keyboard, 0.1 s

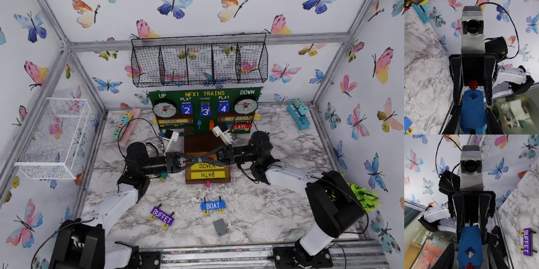R -6 674 366, -99 -4 -14, -9 92 38, 39. L -42 674 358, 99 4 14, 9 -91 -40, 26. Camera 945, -2 82 57, 100 2 0

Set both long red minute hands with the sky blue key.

R> d3 L> x12
